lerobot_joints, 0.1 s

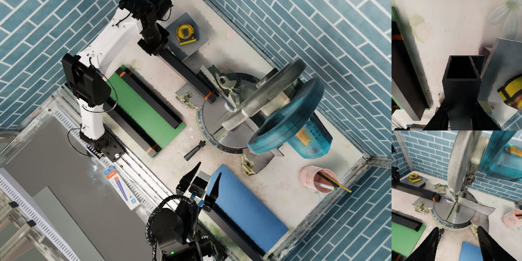R joints 67 70 72 -38 47 18, 242 -58 337, 88 21 -42, 30 -94 16, 58. L joints 11 128 120 -82 5 -82, 426 368 124, 1 -8 -100, 100 4 1, 30. Camera 280 24 909, 3 4 -100, 70 -71 0
{"right_j1.pos": 66.5, "right_j2.pos": 69.8, "right_j3.pos": 72.2, "right_j4.pos": -38.5, "right_j5.pos": 46.8, "right_j6.pos": 17.6, "right_grip.pos": 63, "left_j1.pos": 11.2, "left_j2.pos": 128.1, "left_j3.pos": 119.8, "left_j4.pos": -82.0, "left_j5.pos": 4.7, "left_j6.pos": -82.1, "left_grip.pos": 32}

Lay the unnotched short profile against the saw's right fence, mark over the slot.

{"right_j1.pos": 61.0, "right_j2.pos": 78.6, "right_j3.pos": 70.9, "right_j4.pos": -32.4, "right_j5.pos": 22.6, "right_j6.pos": 2.7, "right_grip.pos": 63, "left_j1.pos": 17.0, "left_j2.pos": 129.2, "left_j3.pos": 124.7, "left_j4.pos": -86.9, "left_j5.pos": 5.7, "left_j6.pos": -73.9, "left_grip.pos": 0}
